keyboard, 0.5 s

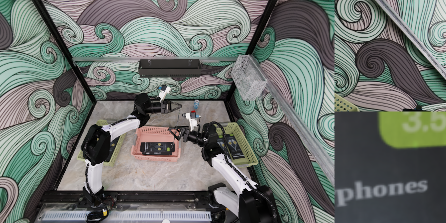R 30 617 410, -89 6 46, 35 74 58, 93. L 60 543 500, 99 -13 -6, -14 -75 -65, 58. Camera 883, 0 76 65, 100 1 0

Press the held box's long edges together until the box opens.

L> x7
